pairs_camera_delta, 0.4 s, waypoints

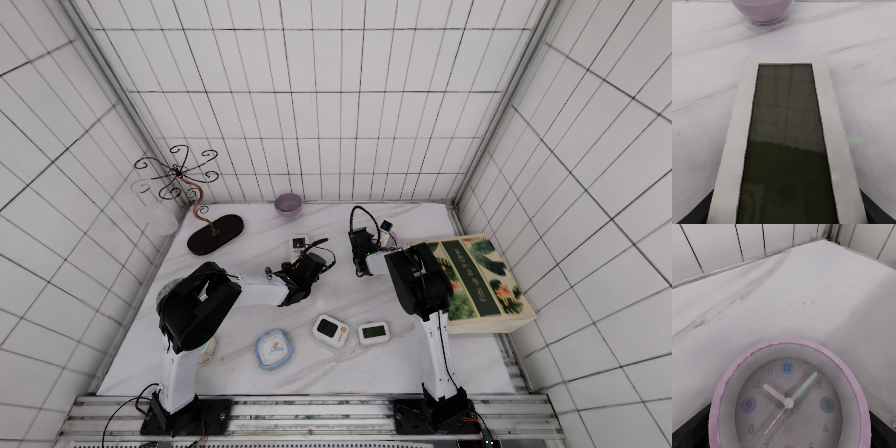R 183 75 968, 55 -22 81, 79 46 -41, 92. L -123 138 902, -13 -24 96, 99 -7 12, 69. Camera 800, 0 -65 -76

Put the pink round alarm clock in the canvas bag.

R: position x=+2 y=+1 z=+3 rotation rx=+0.1 ry=+0.0 rz=+0.0 grip=-12 | L: position x=-1 y=+15 z=-54 rotation rx=+3.8 ry=-2.5 rz=-4.6 grip=-4
